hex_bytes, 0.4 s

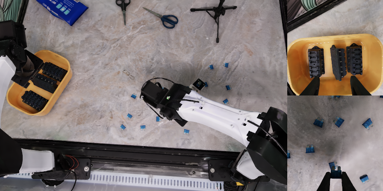R 106 791 206, 24 94 24, 71 0 -70, 17. L -406 717 311, -29 94 17, 51 0 86, 49. Camera 845, -3 95 31, 100 3 0

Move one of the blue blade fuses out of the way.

9389E684A7D1800936F6C80080080080080080075A
